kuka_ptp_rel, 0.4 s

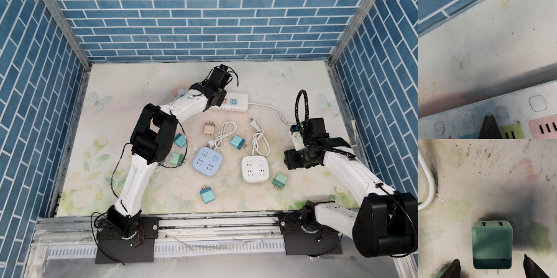R joints 3 66 34 -43 -1 -5, 216 -289 46, 26 4 -97, 15 -99 0, 61. L joints -35 136 108 -22 -20 -1, 527 3 61, 69 -7 -72, -35 -90 -25, 0. Camera -131 50 901, 46 -3 -89, -3 -100 1

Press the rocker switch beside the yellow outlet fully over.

R: PTP_REL {A1 0.01, A2 1.92, A3 -1.47, A4 3.38, A5 0.00, A6 0.03}
R: GRIP(60.0)
L: PTP_REL {A1 0.08, A2 1.21, A3 0.01, A4 1.39, A5 0.06, A6 0.09}
